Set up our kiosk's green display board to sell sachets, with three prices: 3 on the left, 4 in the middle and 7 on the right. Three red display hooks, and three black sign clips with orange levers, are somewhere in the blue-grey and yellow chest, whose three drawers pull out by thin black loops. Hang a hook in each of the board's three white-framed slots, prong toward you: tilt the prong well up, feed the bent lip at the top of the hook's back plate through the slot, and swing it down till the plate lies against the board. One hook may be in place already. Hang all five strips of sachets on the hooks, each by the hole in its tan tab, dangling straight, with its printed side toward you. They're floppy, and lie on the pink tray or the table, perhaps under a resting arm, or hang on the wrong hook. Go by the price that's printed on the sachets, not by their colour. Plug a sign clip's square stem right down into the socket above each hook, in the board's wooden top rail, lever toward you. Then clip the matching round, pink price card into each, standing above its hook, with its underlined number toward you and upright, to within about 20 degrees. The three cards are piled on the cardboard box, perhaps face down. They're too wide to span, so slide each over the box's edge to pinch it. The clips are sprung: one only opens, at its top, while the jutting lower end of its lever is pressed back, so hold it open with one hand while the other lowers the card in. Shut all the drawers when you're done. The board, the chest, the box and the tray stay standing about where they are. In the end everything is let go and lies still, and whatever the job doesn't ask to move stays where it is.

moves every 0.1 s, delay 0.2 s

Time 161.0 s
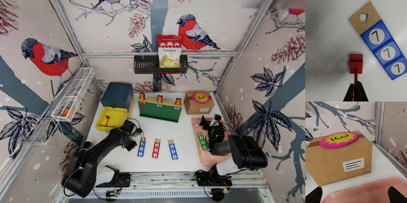C550 R603691368520515597597510478095 L462711325513598514572501430005

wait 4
L496487491496497501496
L491473483492495502496
L503457504501487498496
L517445530513480494496
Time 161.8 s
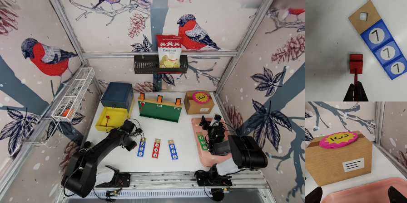C550 R603691368520515597597510478095 L461711323512599512573500431005

L537444553524474489496
L550446565529470486496
L555448568530469485496
L556449570530469485496
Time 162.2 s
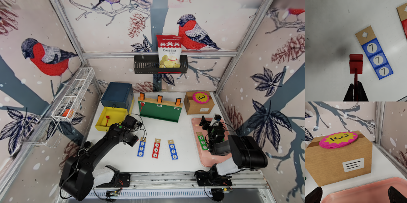C550 R603691368520515597597510478095 L468697330514596524582502443005

L555450567529470486496
L554449564528472486496
L549453557525476487496
L544456550523480489496
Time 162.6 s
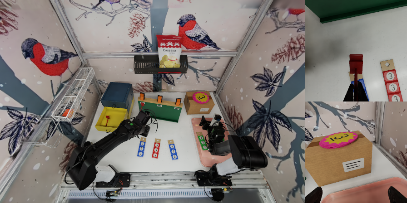C550 R603691368520515597597510478095 L487687345516586548593504463005

L537465538517487492496
L533473528513494494496
L521479520509496496496
L511483515507497497496
